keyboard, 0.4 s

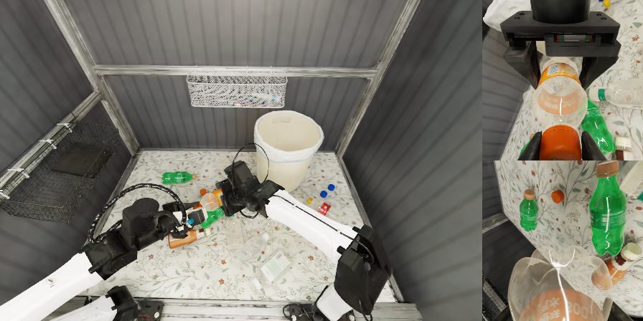R -78 604 381, -57 71 41, 31 65 -70, 59. L -144 562 310, 62 42 66, 30 65 -70, 29. Camera 809, -1 74 68, 100 1 0

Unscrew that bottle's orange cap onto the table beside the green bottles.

R> d1 w1 x40 L> a1 r1 s1 k30 q20 l31 x29
